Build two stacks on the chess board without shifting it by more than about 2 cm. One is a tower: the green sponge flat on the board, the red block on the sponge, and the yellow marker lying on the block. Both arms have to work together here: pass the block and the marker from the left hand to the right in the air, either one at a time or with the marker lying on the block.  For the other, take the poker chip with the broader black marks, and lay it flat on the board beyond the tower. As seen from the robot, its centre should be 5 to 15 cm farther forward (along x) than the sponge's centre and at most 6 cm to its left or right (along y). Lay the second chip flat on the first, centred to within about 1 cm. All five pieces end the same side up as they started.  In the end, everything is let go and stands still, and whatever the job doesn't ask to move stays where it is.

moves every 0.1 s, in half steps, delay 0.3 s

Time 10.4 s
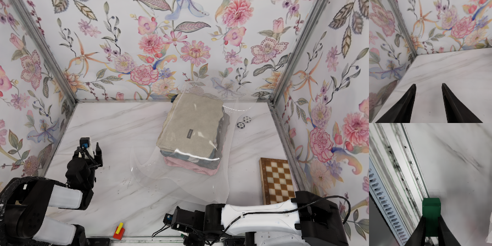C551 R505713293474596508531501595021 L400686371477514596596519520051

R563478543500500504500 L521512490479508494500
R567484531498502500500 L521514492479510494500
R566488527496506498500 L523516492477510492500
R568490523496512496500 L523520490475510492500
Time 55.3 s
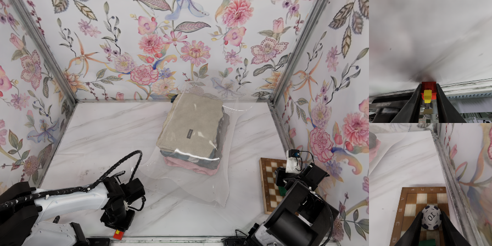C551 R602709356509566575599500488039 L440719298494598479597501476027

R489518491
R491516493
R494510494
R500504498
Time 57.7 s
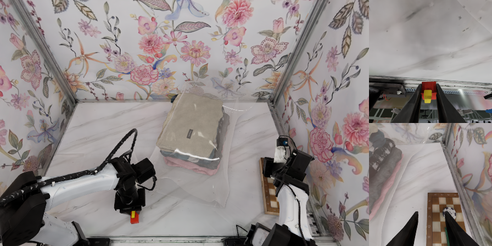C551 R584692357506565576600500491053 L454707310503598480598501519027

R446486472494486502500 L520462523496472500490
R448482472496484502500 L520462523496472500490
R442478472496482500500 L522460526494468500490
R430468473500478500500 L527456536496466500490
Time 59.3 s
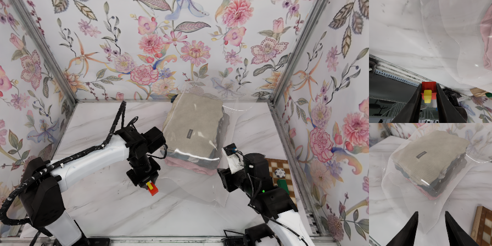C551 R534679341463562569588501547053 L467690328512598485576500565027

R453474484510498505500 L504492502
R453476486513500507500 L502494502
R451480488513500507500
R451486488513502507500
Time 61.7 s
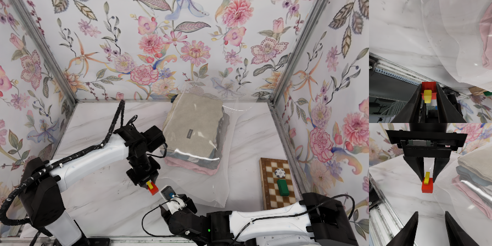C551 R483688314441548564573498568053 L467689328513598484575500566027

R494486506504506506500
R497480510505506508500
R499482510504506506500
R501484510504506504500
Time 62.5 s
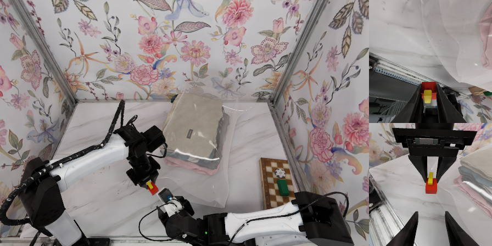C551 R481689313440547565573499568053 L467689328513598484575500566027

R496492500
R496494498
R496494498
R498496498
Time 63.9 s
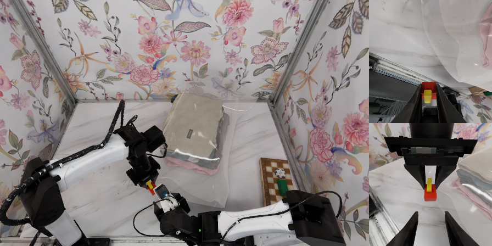C551 R478688317443545569577499564053 L467689328513598484575500566027

R479502514
R481502513
R483502513
R483504513
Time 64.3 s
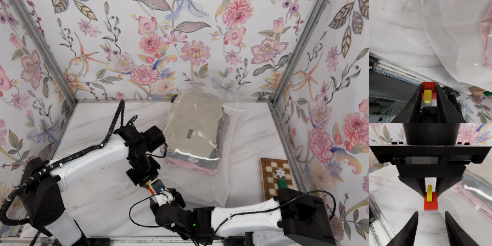C551 R474688320443545569577500564053 L467689328513598484575500566027

R485504509
R488504507
R492504503
R494502502
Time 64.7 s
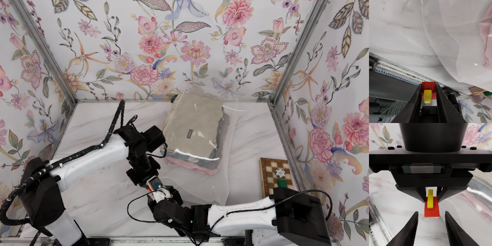C551 R472688322443545569577500564053 L467689328513598484575500566027

R496504502
R496504502
R496504500
R498504500500498498466
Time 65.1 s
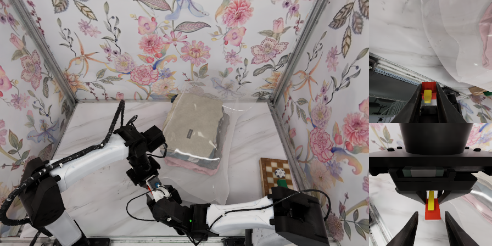C551 R471687323442545568576500565053 L467689328513598484575500566027

R500502500500500498466
R500500500500500500481
R498500498500500500493
R498500498500500500493
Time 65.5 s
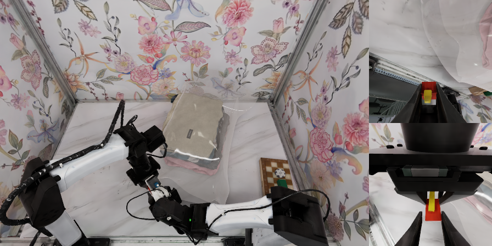C551 R471688323442545568576499565033 L467689328513598484575501566027

R498500498500500500493
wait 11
L502500500498498500524
L502500500498498500524
L502500500498500500517
R504502500 L494504494
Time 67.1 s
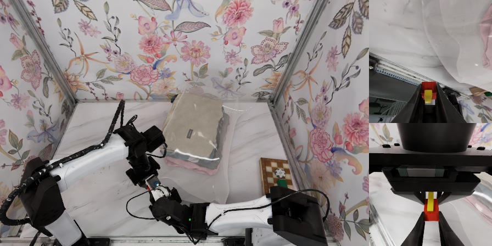C551 R471688323442545568576499565027 L467689328513598484575501566030

R504502500 L491506493496502506500
R504502500 L491506493496502506500
R504502500 L478492506496502506500
R504502500 L463478521498502506500
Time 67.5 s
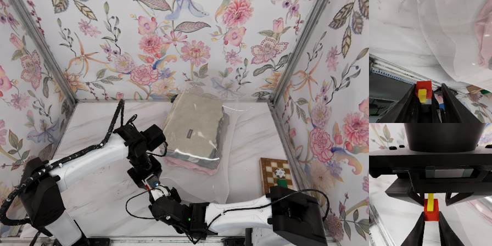C551 R471688323442545568576500565027 L468688329515598485575498567049

R504502500 L440468527505508508511
R504502500 L419468522509516511511
R504502500 L426478508507518514506
R510494499 L419476496515524515500
R514484499 L411476491519528517500
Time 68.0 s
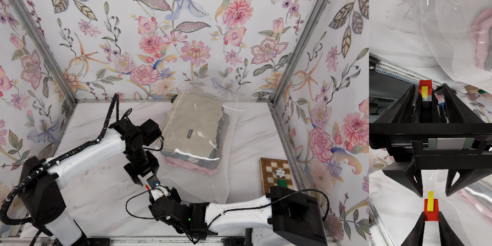C551 R471688323442545568576500565027 L464685333514598485574499567057

R514482499 L419482490519526515500
R526464504 L409488491519526517500
R537452507 L405494491521530518500
R531460506 L425498494515524517500
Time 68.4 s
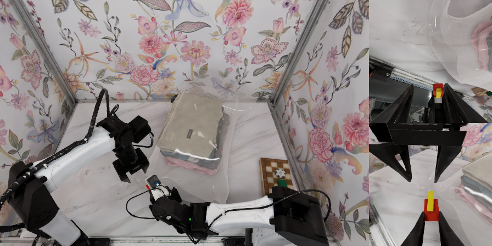C551 R472687323442545568576499565027 L454682333509599490580499560060

R538460519 L440496497515522513500
R546468529 L452498502513518511500
R546470531500496496490 L454502499511516511500
R550464530500494498490 L466500501511512509500
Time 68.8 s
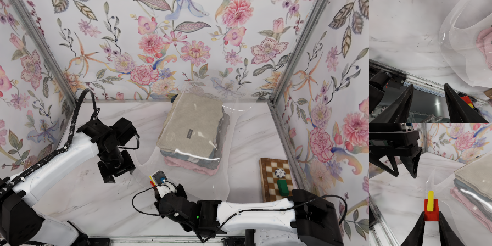C551 R476680324442544569577501564027 L443680332503600498586499552060

R552472530498490494490 L478500502508508505500
R548484526497490492490 L484502501506506506500
R550482524497490492490 L486504503504504504500
R550482520498488494490 L488504503504502504500
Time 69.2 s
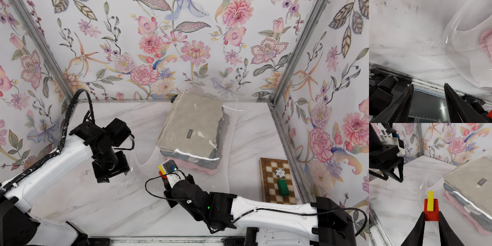C551 R485673331443542571578501562027 L438679332500600501589500546060

R539486515498488494490 L488504503504502504500
R547480514498490496490 L490502501
R551482512498490496490 L494500502
R540482505498490498490 L496498502
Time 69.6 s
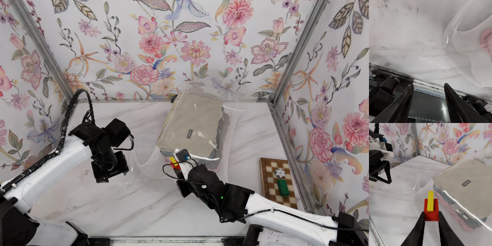C551 R495670338445544571579501561027 L437680332499600501589500545060

R549478506500492500490
R554482504500492498490
R538484501500492500490
R544486499500494500490
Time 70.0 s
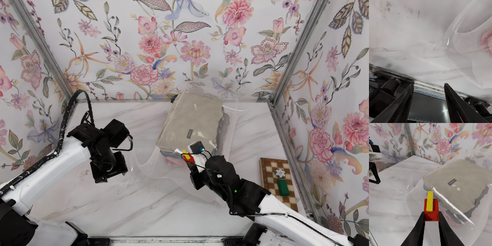C551 R505668342447545572581500559027 L436680332498600503590500544060

R544490495498492500490
R560492497498496500490
R566490497500498500490
R555496490500494500490
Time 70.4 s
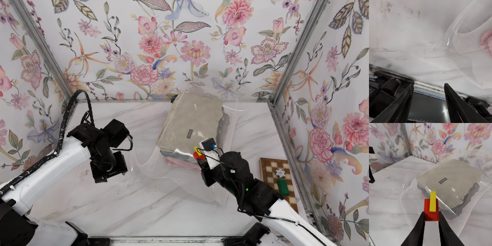C551 R514666344449545573582500557027 L436680332498600503590500544060

R549500486498494498490
R543504485498492498490
R541506485498492500490
R539508485498492500490
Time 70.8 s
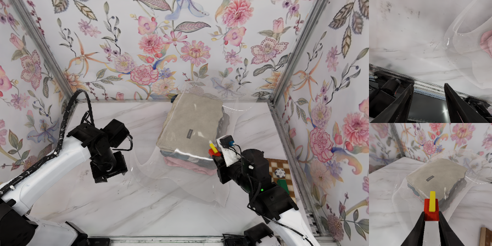C551 R528664346454544578586500551027 L436680332498600503590500544060

R537506483498492500490
R533506481498492502490
R533508481498492502490
R531506482500492502490
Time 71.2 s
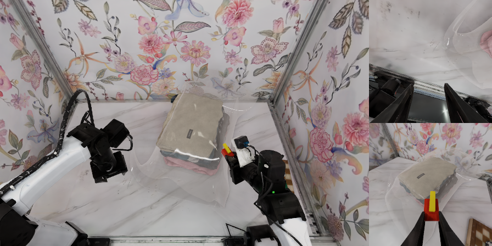C551 R539664346459544580589500545027 L436680332498600503590500544060

R531506482502492502490
R529508480502494502490
R529510480502494502490
R527514480502494504490
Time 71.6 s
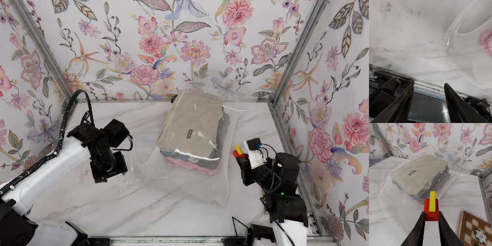C551 R549665345464545582592500540027 L436680332498600503590500544060

R529518480500494504490
R528522478500496504490
R528530478498496506490
R528534476498498506490
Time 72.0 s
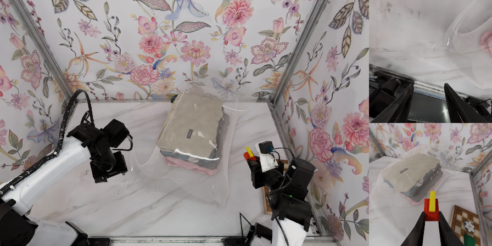C551 R559666343471544585594498533027 L436680332498600503590500544060

R528536476501500508490
R528540474501502508490
R528542472503504508490
R528544470503504508490
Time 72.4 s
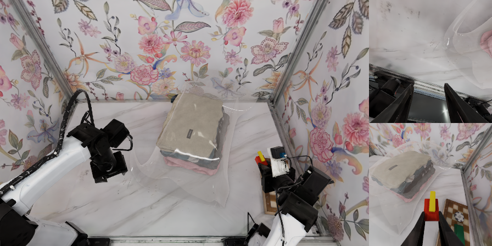C551 R569669340479545587597497525027 L436680332498600503590500544060

R526548468505506508490
R528548468507508508490
R528548468507510508490
R528546472509508507490
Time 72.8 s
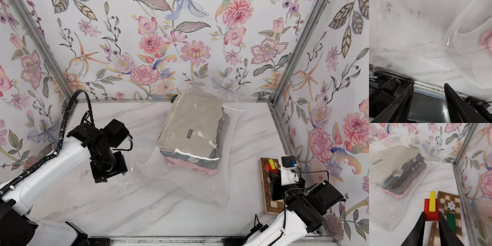C551 R578676336489547588599497514027 L436680332498600503590500544060

R524540478511506507490
R517532485510504505490
R512524493512500503490
R508516499512496501490
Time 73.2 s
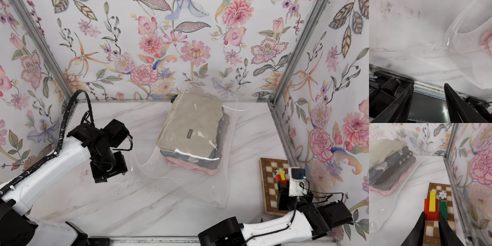C551 R588685330499548588600499501027 L436680332498600503590500544060

R506514504512496503490
R502510504512496503490
R500506504512496503490
R494500506512496503490
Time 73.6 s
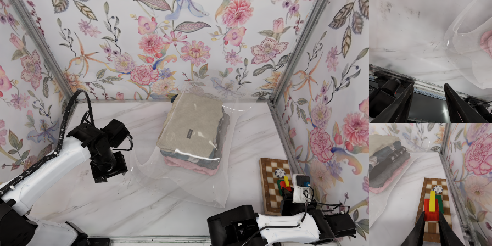C551 R592690327503549587600499498027 L436680332498600503590500544060

R492502507512496505490
R493504509513496507490
R495506508513496507490
R495504508513496507490
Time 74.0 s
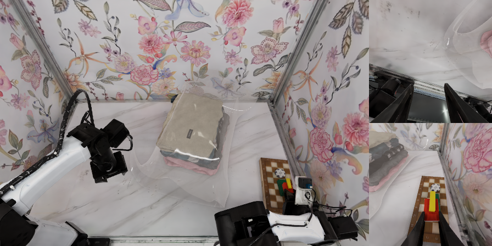C551 R595693327503549587600498497027 L436680332498600503590500544060

R490500507513496507490
R486496507513496507490
R483492507513496507490
R481492507513496509490
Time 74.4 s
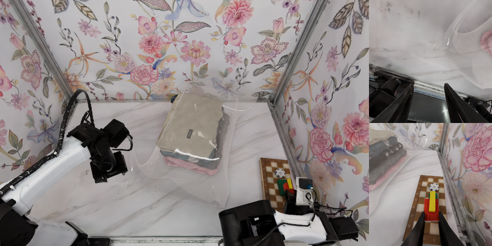C551 R596695327503549587600498497027 L436680332498600503590500544060

R481492507513496509490
R482494505511496509490
R488494503509498507490
R492496503504498506490
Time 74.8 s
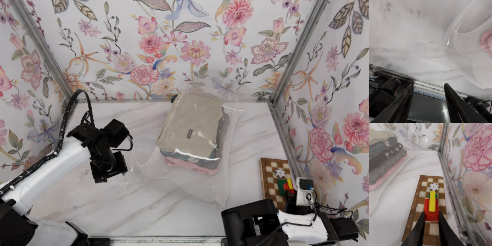C551 R596695327503548588600498498027 L436680332498600503590500544060

R494500500
R496502500
hold
hold
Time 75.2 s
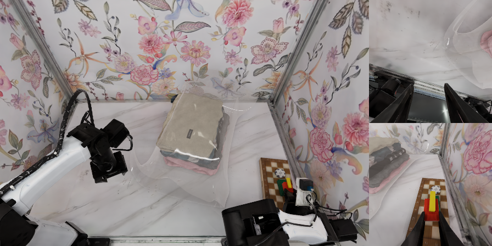C551 R595694328501544590600500499027 L436680332498600503590500544060

hold
R502504502
R504506506
R507510512
R509514515
R516518521
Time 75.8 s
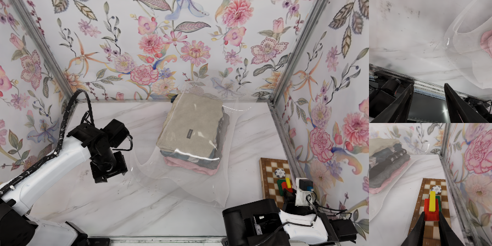C551 R595694328500543590600501499027 L436680332498600503590500544060

R522520522
R526522524498506496490
R532522524496506494490
R532524520495508492490
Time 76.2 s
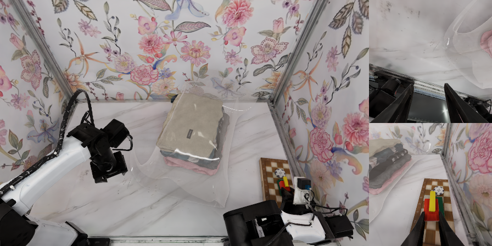C551 R594696330497543590600504501027 L436680332498600503590500544060

R533522516495508492490
R529520510497508490490
R529516508497506490490
R524516504497506490490
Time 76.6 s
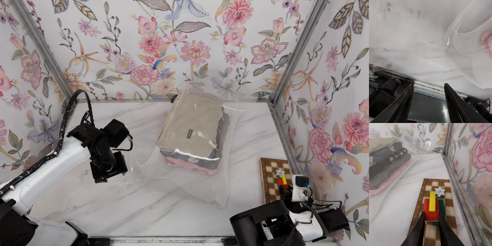C551 R594700334496543590600505502027 L436680332498600503590500544060

R522518504497506490490
R518518503495506490490
R518518503495504492490
R518510503495504492490
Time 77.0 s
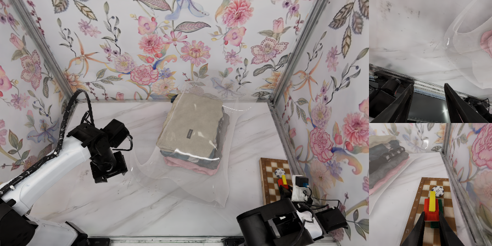C551 R596703334497542590600505501027 L436680332498600503590500544060

R518506501497504492490
R516502501497504490490
R514502501497504492490
R514502501495504492490
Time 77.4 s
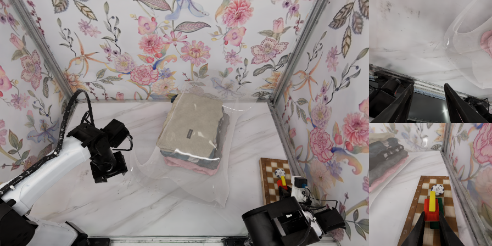C551 R596705335497543590600505500027 L436680332498600503590500544060

R514502501495504492490
R512502501498504494490
R510500499
R506500500
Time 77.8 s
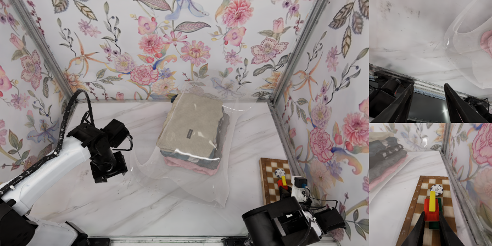C551 R597705335498543590600504500027 L436680332498600503590500544060

hold
hold
hold
hold
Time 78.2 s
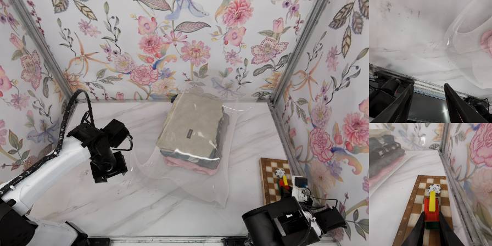C551 R598705335500544590600502499027 L436680332498600503590500544060

R498498500500500500528
R498500500500500500528
R498500500500500500519
hold
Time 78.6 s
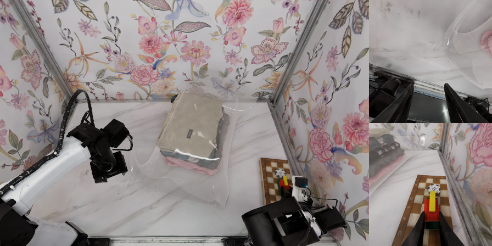C551 R598705335501544590600501498031 L436680332498600503590500544060

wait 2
R500496494
R501494490
R501486482
R500480478
R502470478
